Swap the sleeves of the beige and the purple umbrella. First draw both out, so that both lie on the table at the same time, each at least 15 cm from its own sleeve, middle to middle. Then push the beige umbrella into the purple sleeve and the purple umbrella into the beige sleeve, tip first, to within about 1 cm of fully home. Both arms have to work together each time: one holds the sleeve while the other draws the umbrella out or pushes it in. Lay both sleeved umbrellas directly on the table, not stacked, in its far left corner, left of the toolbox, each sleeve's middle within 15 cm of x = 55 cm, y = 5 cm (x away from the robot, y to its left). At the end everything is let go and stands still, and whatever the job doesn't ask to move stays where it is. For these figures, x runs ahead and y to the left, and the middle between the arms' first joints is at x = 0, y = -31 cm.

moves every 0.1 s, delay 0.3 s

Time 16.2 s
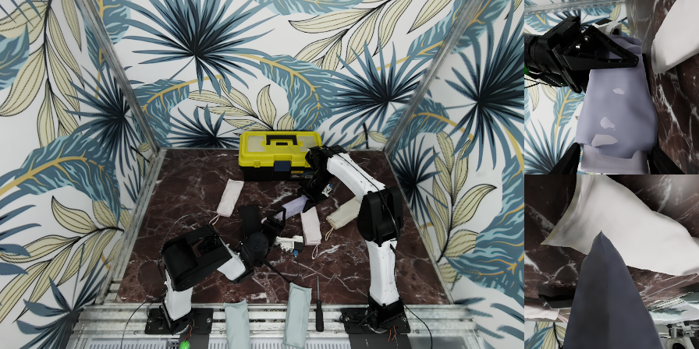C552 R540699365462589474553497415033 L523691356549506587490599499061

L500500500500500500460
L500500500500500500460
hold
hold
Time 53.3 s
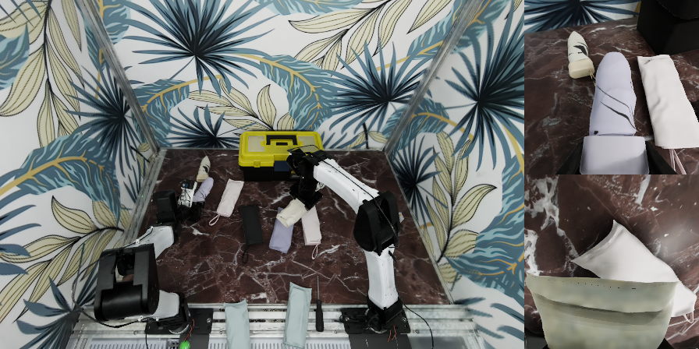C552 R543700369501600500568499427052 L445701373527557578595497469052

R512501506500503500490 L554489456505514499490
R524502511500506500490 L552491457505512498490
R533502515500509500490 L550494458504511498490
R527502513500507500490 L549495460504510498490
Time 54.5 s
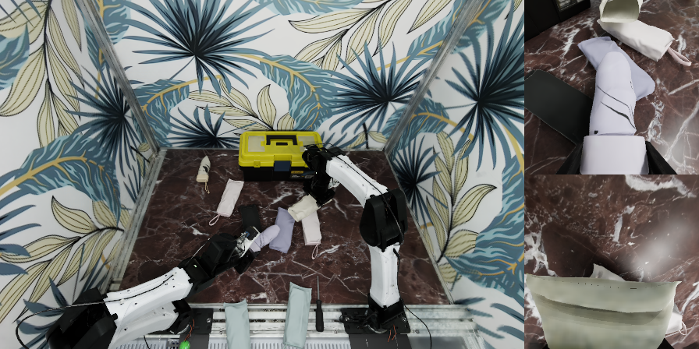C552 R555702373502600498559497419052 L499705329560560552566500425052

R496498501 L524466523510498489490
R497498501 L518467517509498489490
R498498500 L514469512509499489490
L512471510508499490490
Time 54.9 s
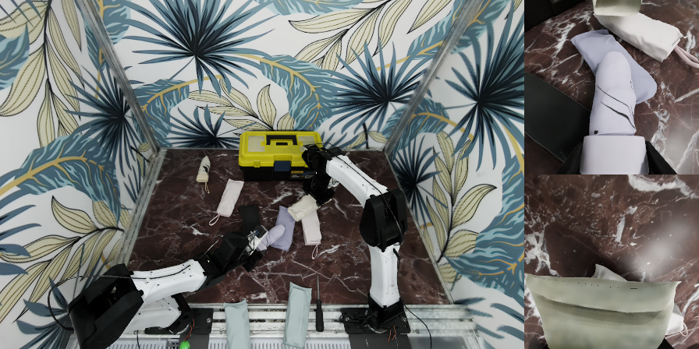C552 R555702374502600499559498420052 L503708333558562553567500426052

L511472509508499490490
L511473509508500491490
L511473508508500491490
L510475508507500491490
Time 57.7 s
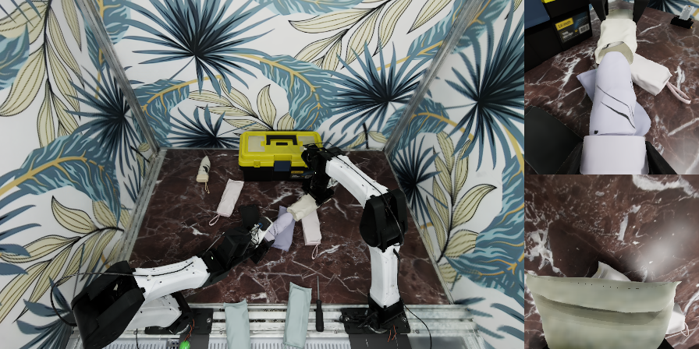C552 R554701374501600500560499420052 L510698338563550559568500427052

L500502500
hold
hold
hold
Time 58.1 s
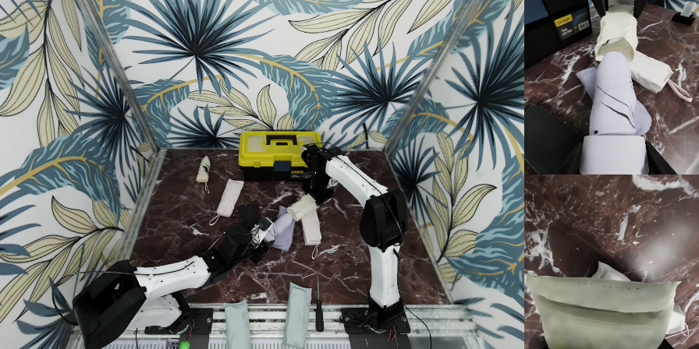C552 R554701374501600500560499420052 L510699337563552559568501427052

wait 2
R496500498500499500490
R492500497500498500490
R487500494500496500490
R484500493500495500490
R483501492500495500490
R483501492500495500490
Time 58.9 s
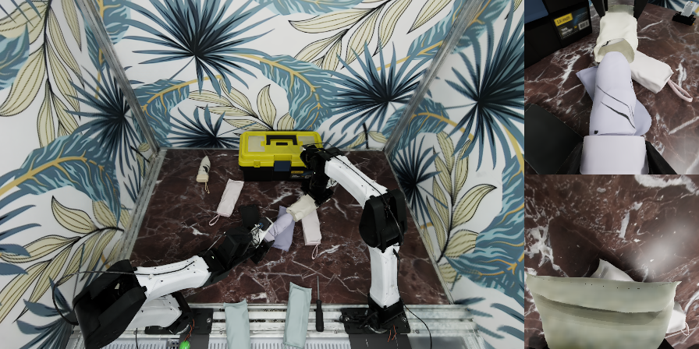C552 R553701373501600500561499421052 L510699338562552559568500427052

R486501493500496500490
R488501494500496500490
R493501496
R497501498
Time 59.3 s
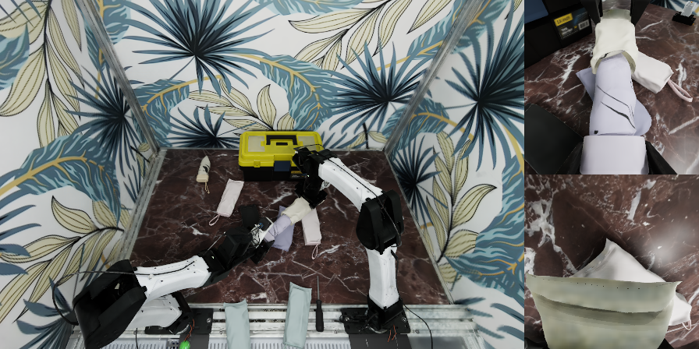C552 R547701371501600500566499425052 L510699338562552559568500427052

hold
hold
hold
L501501502501501499490
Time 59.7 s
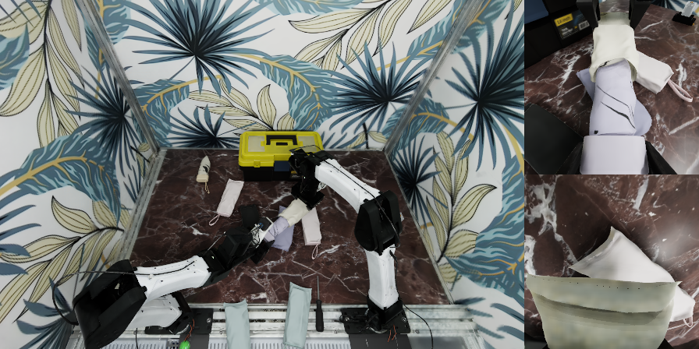C552 R544701370501600500568499427052 L510699338562552559568500427052

L502502503
L506502508502502498490
L509502511503503497490
L515501517503504498490
L520500521502504498490
L525499523502503499490
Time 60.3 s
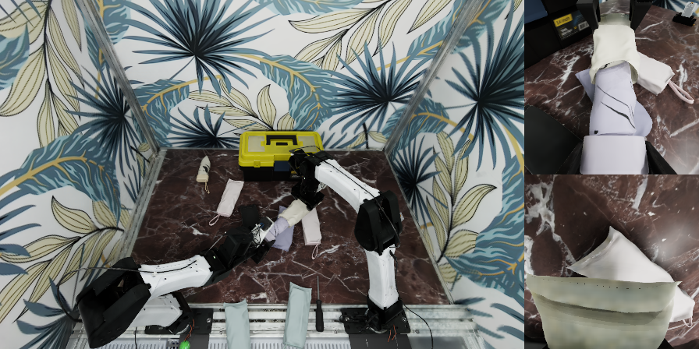C552 R544701369501600500568499427052 L511699339563551559568500427052

L526500524
L526500523
L525501522
L521501519
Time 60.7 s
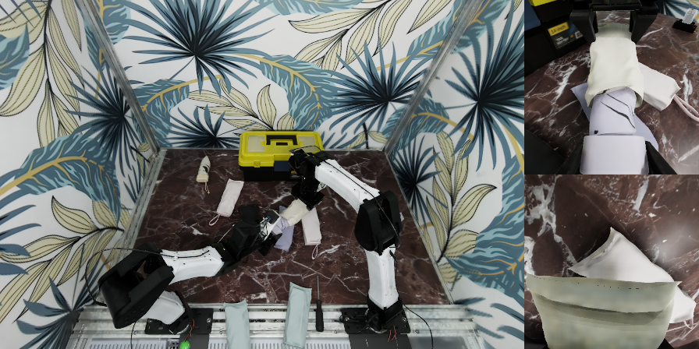C552 R544702370502600500568499427052 L518700345565549558567500426052

L517501515
R498499499 L511501510
R498499499 L508502506
R498499498 L504502504
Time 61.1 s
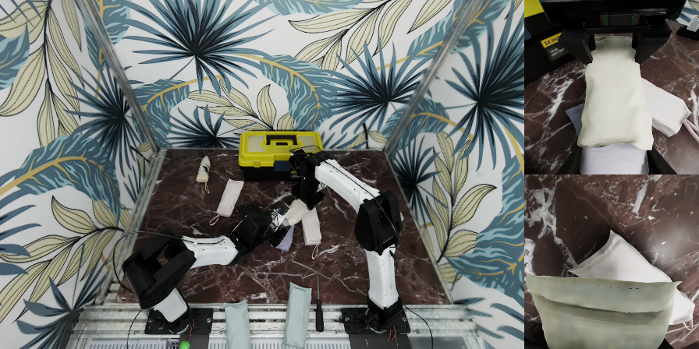C552 R545701370503600501568499427052 L526700352565548559567500426052

R498499498 L502502502
R497499498 L501502501
R498499499 L501502501
R498499499 L501502501
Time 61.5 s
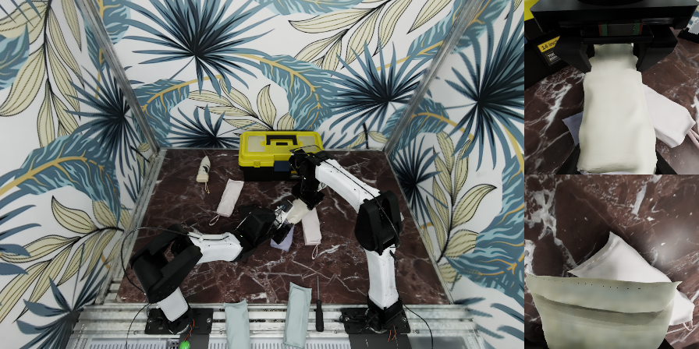C552 R545701370503600501568499427052 L528699354565548559567500426052

R498499499 L500502501
R498499499 L501502500
R498499499
hold
R498499499
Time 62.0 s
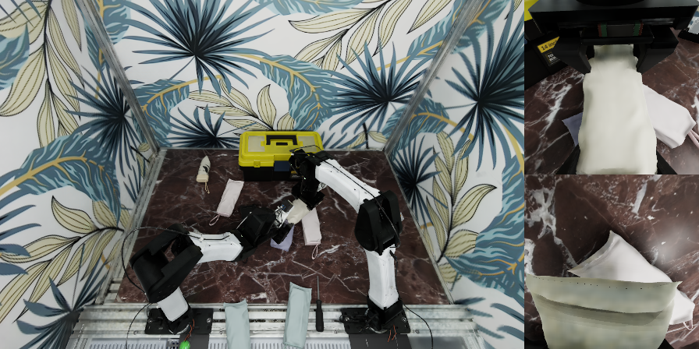C552 R545701370502600501568499427052 L528699355565548559567500426052

R498499499
R498499499
R498499499
R498500499 L500502499
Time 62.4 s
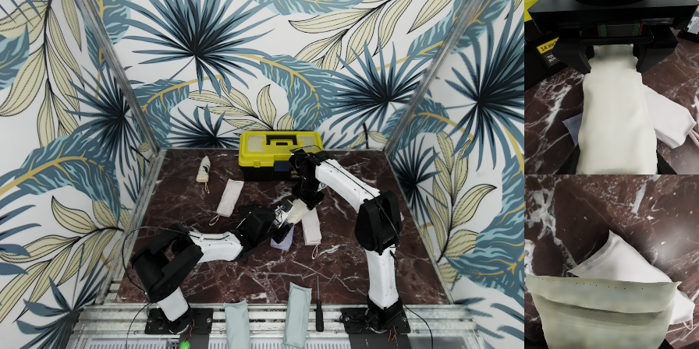C552 R545701370502600501568499426052 L528700355565548559566501425052

R498500499 L500502499
R498500498 L500502498
R498500498 L500502498
R499500498 L500502499
R499497499499499501537 L500502499
R498494499499499501537 L500502499
R499478499501500501531
R508467506505501497500 L498495502
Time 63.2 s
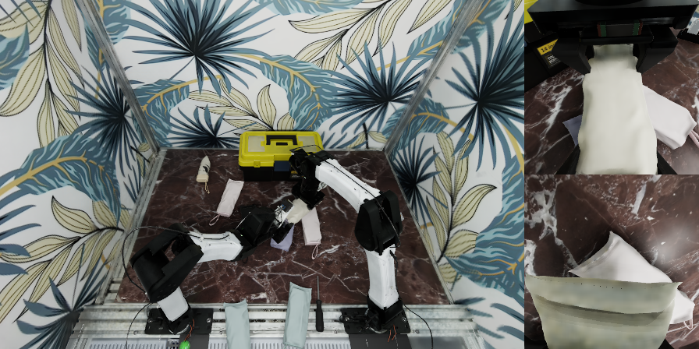C552 R545701370502600501568499426054 L528699355566548558566501425052

R515456509509503496500 L495488504503497497490
R518449510513503497500 L492485504505496495490
R520461508512503496500 L475483505505494494490
R520475508510503495500 L458481505506491494490
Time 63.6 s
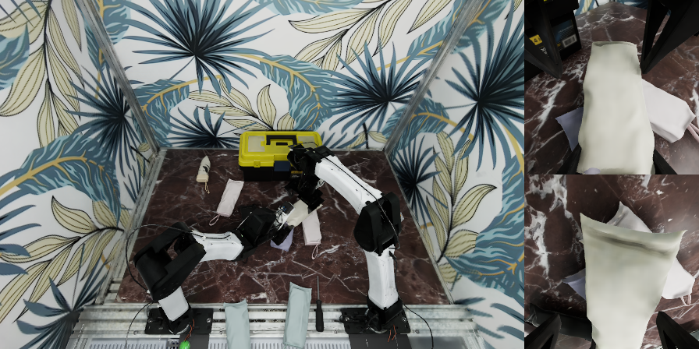C552 R539693368493600498570504428087 L529702354566550555564500423052

R518492510507503493500 L439479508506488495490
R517504513505504492500 L432477509506487495490
R516507515505504492500 L430479509505488495490
R515507516505504492500 L430485507504488497490
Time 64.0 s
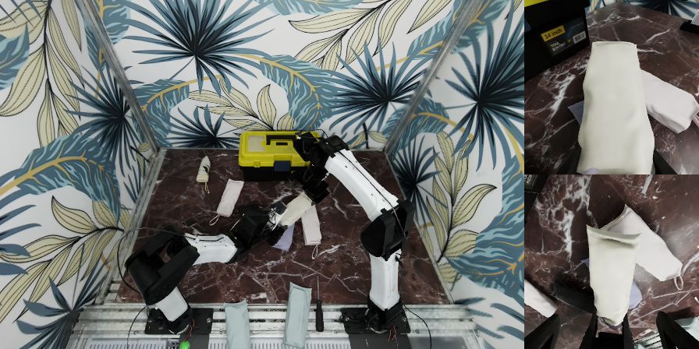C552 R540679367489599506569512429087 L523702354565550558566500425052

R515507516505504493500 L431491507503489498490
R515507516506504493500 L432498505501490500490
R513508515506502492500 L432502507500490500490
R511509512505501492500 L434503508499491500490
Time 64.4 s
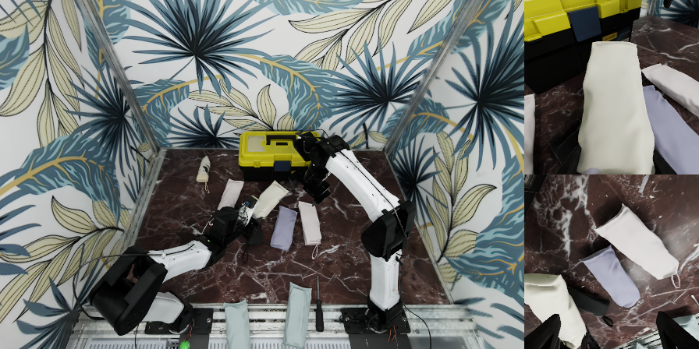C552 R540678366489599506569512429087 L497695359556543571579500438052

R503514505505495491500 L436504510499491500490
R495520498505490491500 L438504512499491500490
R487525492506483489500 L440505515500492499490
R479523488508478490500 L442506519500492499490
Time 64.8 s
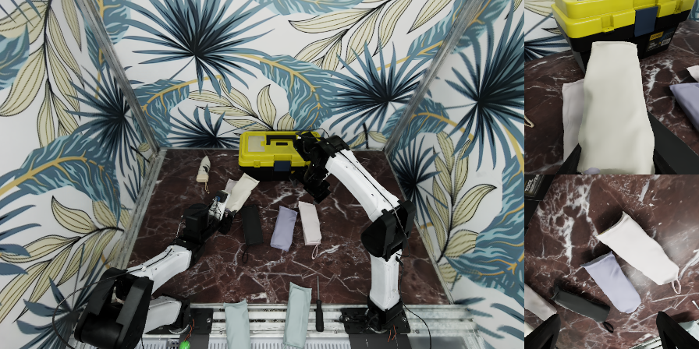C552 R542679368492599509569512429087 L473695364543542579588500452052

R477518489510476490500 L444505527501491499490
R478516491512476491500 L446497534505491500490
R480516494512476491500 L447492542508491500490
R481519494511476491500 L446492545508490501490
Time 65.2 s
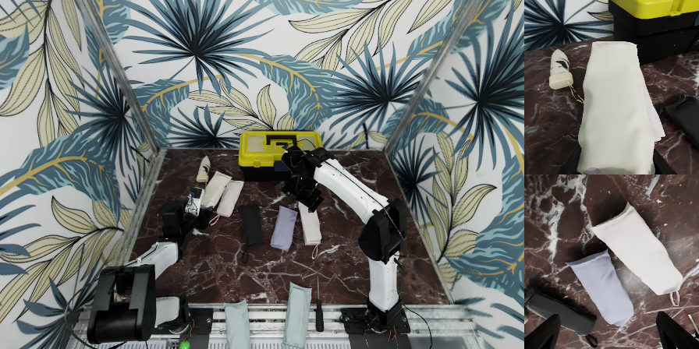C552 R536689363500600508581505441087 L450699370531547583594498466052

R485520500509480493500 L447494548507489501490
R489522504507484495500 L449496548507488501490
R496518508505491497500 L451499550506487501490
R501516509504495497500 L451502551505485501490
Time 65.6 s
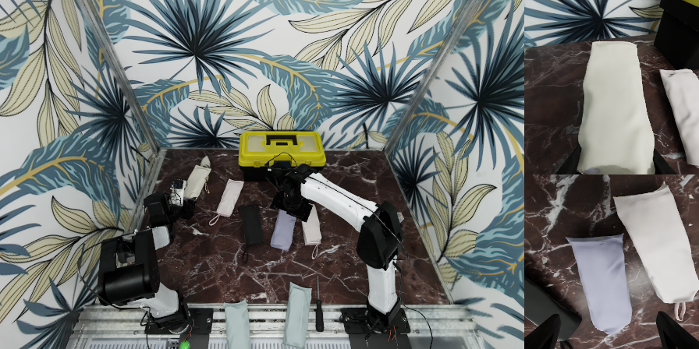C552 R528697357505599514593501463087 L432702382520547586598497479052

R502512508503497497500 L453507549504485500490
R504510507502498497500 L455510546504485500490
R504508506502499496500 L466518532503487500490
R505508505501499496500 L476526520502490500490
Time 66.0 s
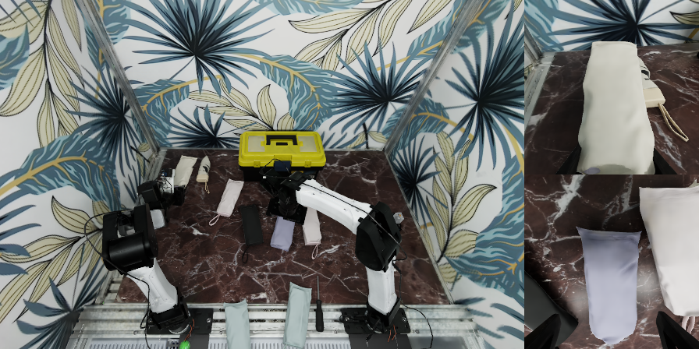C552 R526700357504598517596501473087 L419705396511545589599499488052

R506508504501500496500 L486526509500493500490
R506508504501500496500 L490523506500495500490
R506508503501500496500 L492511507501496500490
R505508502500500497500 L493506507501496501490
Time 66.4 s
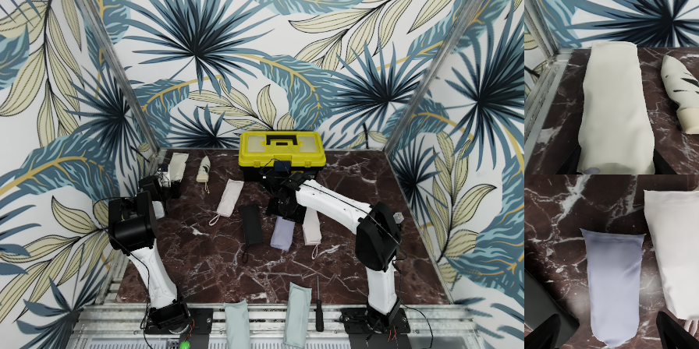C552 R525701357503598518597502474087 L409714408502546589600499499052

R503505501 L494505504500497500490
R502502501 L495505502500497500490
L496503500500497500527
L497501499500497500527
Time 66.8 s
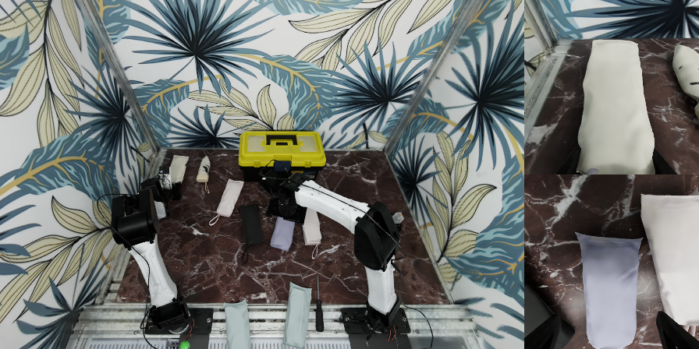C552 R526703358506598519597499474087 L408719409501546589600499500052

L497489498500497500524
L497480494498497499500
L502466492497497499500
L507453491496497499500
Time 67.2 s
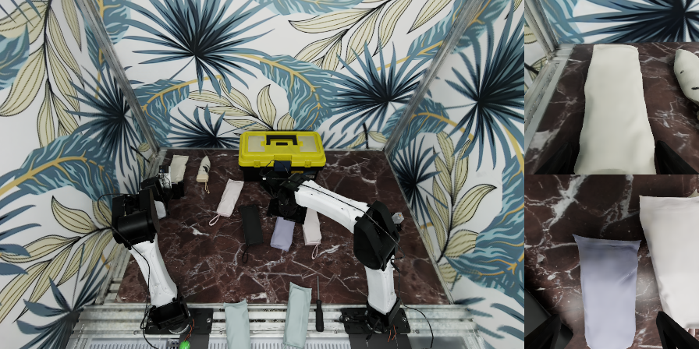C552 R527703359506598519597499474087 L407718410500544590600500500077

L525463494494497498500
L543481497491496498500
L562503499487497497500
L568515498484495497500
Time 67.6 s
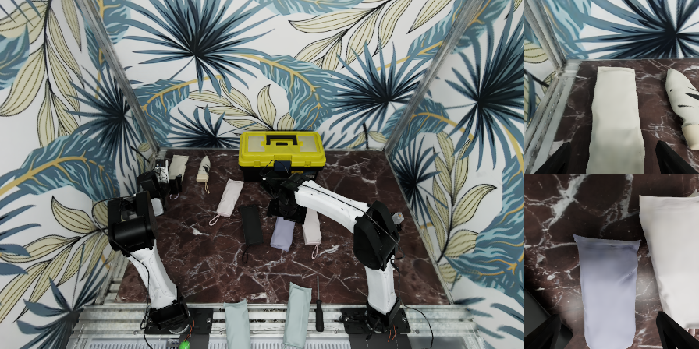C552 R527703358507598519597499474087 L408704411499541591600502501077

L555519498485493497500
L541517499488491498500
L518518498491491499500
L503524496492491500500
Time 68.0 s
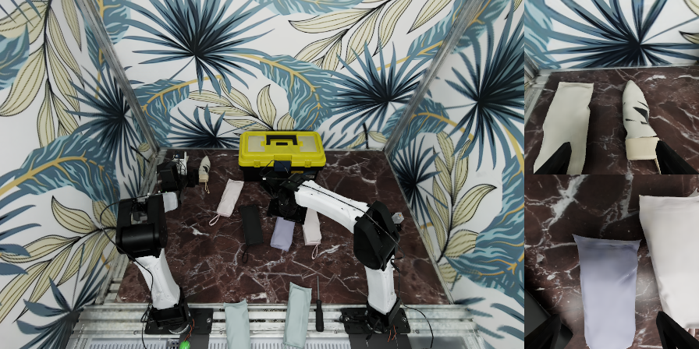C552 R527703358507598519597499474087 L430700414503546589600501496077

L493527493492492500500
L492528492491493500500
L493522492493494500500
L494519493493495499500
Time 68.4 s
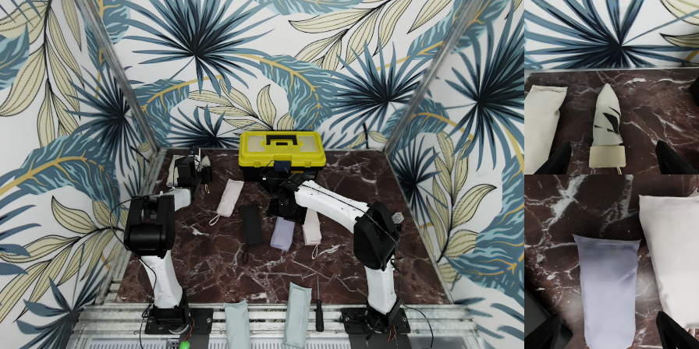C552 R527703358507598519597499474087 L440700416502548588600500498077

L495519493493496499500
L495519493493496499500
L496518493494497500500
L497514494495498500500
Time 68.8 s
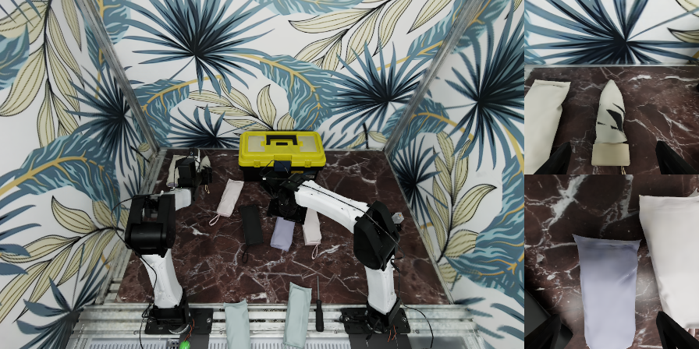C552 R527703358507598519597499474087 L439701416499549587600500501077

L498508496497499500500
L500505497
L500503498
L501502498
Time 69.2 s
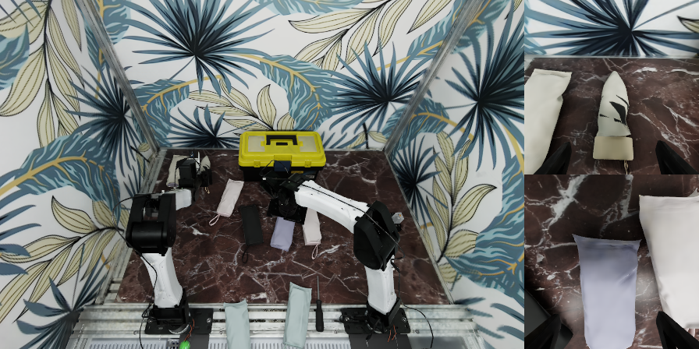C552 R527703358507598519597499474087 L438705414497553585600500503077

L500502498
L501502499
L501502498
L501502499
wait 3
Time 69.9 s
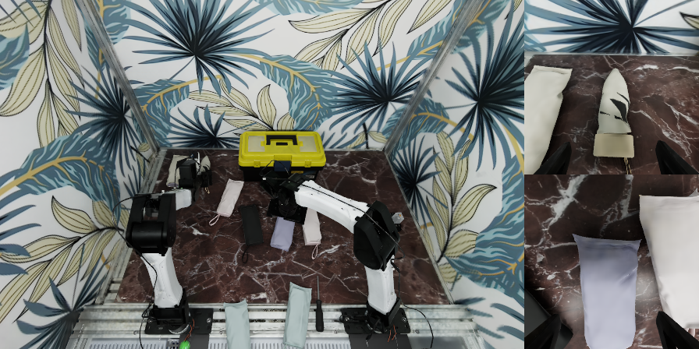C552 R527703358506598519597499474087 L438706414497554584600500504077

R500505502499500500500 L500505502
R500510504497500501500 L500511504
R501524508494499501493 L500523508500501500500
R502537512492499502493 L500531511501502500500
R501547511491498501495 L500528512502502500500
R499550508492498500500 L501518512504502500500
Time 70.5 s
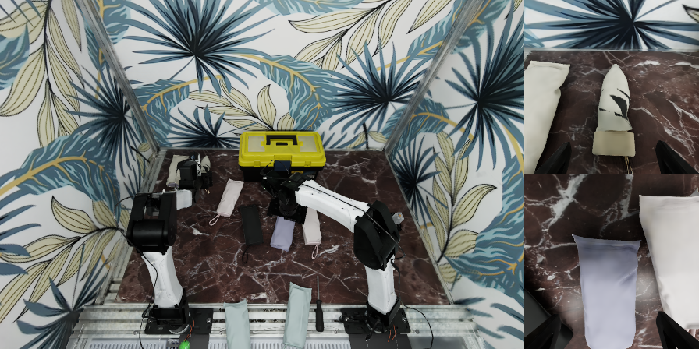C552 R527703359505598518596500474086 L438709414497555583600500504077

R496540503494497500500 L501501512507502500500
R495529501497497501500 L500496510505502500500
R495519500 L500496507503502500500
R497514500 L500497505
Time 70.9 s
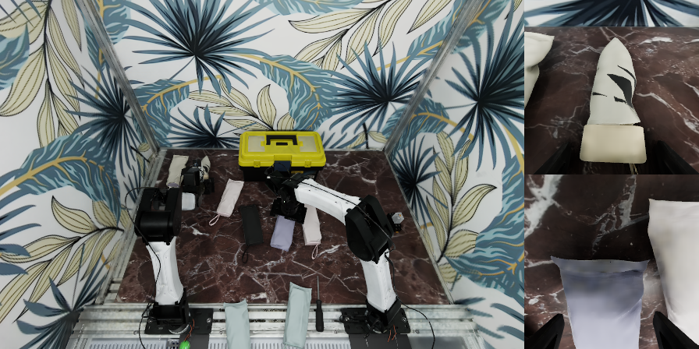C552 R529714362504599511596499473081 L438721415497557582600500503077

R498511501 L500497505
R499510500 L500497505
R500510499 L500497505
R500511499 L500497504
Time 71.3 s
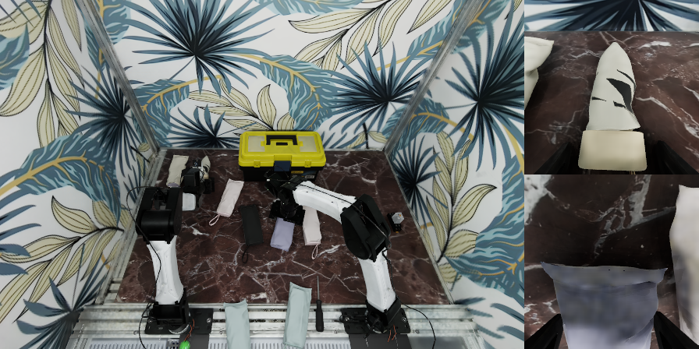C552 R528717363502599510597500475081 L438721416498555583600500503077

R500510499 L500497503
R501509499 L499497501
R500504499 L499497501
L499498501
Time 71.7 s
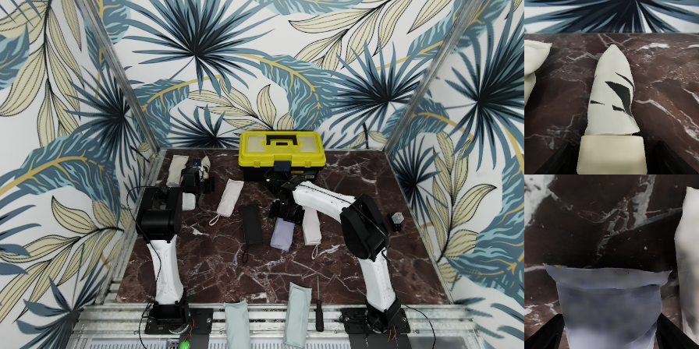C552 R527718363502599510597500475081 L438721417499555584600499501077

L499498501
L500498500
hold
hold
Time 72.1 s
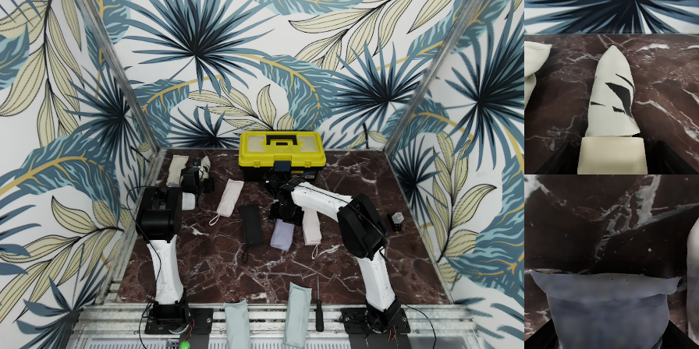C552 R527720363503600509597499475081 L438720417499554584600500501077

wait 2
R500499500500500500489 L500498498500499500492
R500499500500500500489 L500498498500500500492
R500499500500500500484 L500498498500500500486
R500499500500500500489 L500498498500500500490
R500499500500500500494 L500498498500500500494
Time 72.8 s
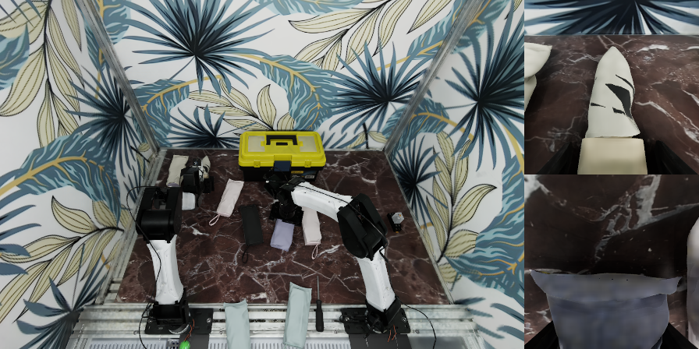C552 R527720363503600509597499475074 L438720417499554584600500501072

L500498498
L500498498
L500498498
R500499500500500500460 L500498498500500501460
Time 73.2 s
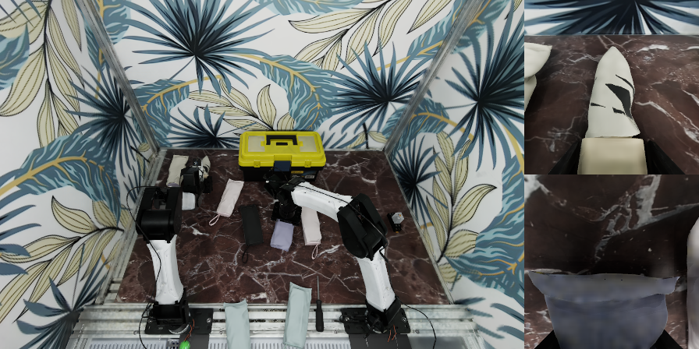C552 R527720363503600509597499475061 L438720417499554584600500501061

R500499500500500500460 L500498498500500500460
R500499500500500500460 L500498498501500500460
R500499500500500500460 L500498499501500500460
R500499500500500500460 L500498500501500500460
L500498501
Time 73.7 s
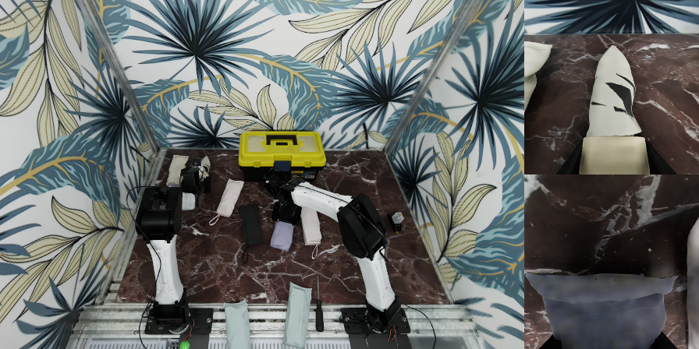C552 R527720363503600509597499475056 L438720417499554584600500501052

R500496500 L500494501
R500494500 L500491501
R500481501 L501477501
R500468503 L501464502
R499461504 L506456492502503500490
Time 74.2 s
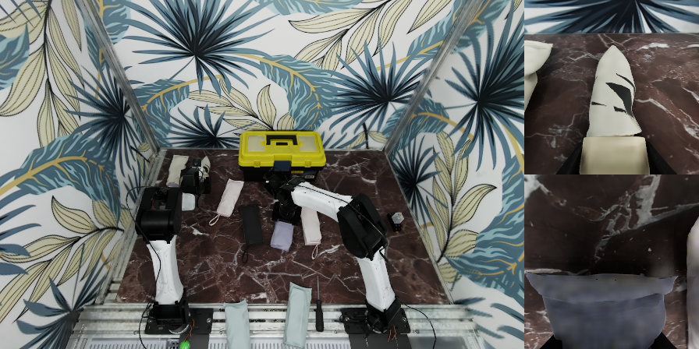C552 R527720362503600509597499475055 L438720416499555584600500501052

R501459502 L510450484504505500490
R504469499 L518455468505509500490
R505478497 L524465456505512499490
R509484499500503500490 L530474449504514499490
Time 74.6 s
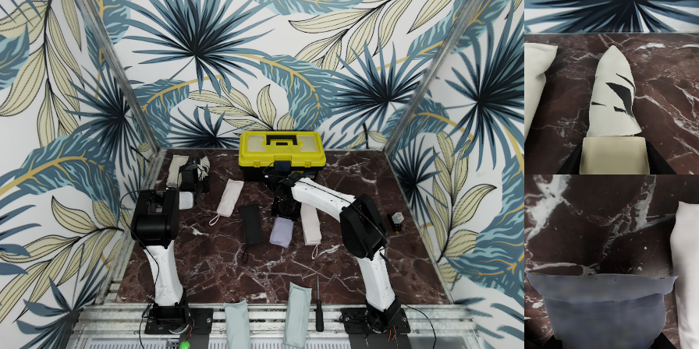C552 R526713364503600509597499475055 L438714413499558582600500501052

R510484502501506501490 L535477448505516499490
R517482507501513502490 L540475450506518499490
R523479511502519502490 L541472452507518498490
R528477513502524503490 L542473453507518498490
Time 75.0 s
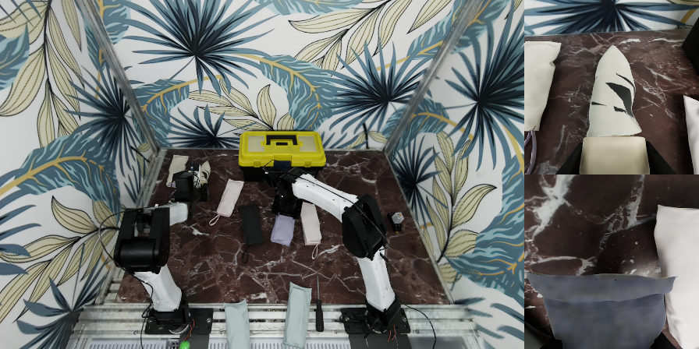C552 R528710363505600507597497475055 L442707395506559581600500493052

R530475514502527503490 L542476453506518498490
R531475513502528503490 L544481452505519498490
R530476513502528503490 L545485452504519498490
R530477511501528503490 L548489452503519498490
